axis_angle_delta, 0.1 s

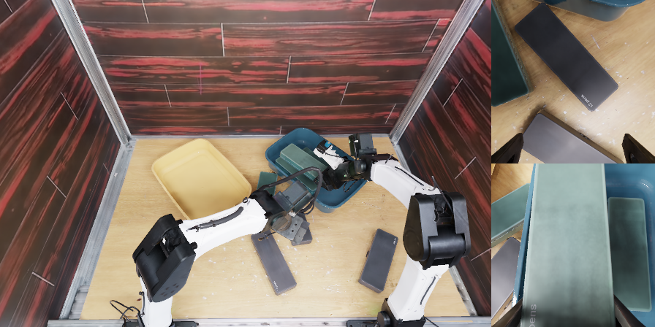R 456 -196 112, 43 45 -78, 68 -73 -4, 68. L 272 -50 122, 34 -27 -90, -57 -82 3, 91. Camera -123 70 896, 63 0 -78, -1 -100 0

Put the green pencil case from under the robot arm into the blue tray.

right position: 1.8 -0.4 -0.4; rotation: -0.26 -0.53 -0.81 3.9; gripper: 5.6
left position: -1.5 1.8 -1.2; rotation: 0.18 0.09 0.98 16.4; gripper: 9.2
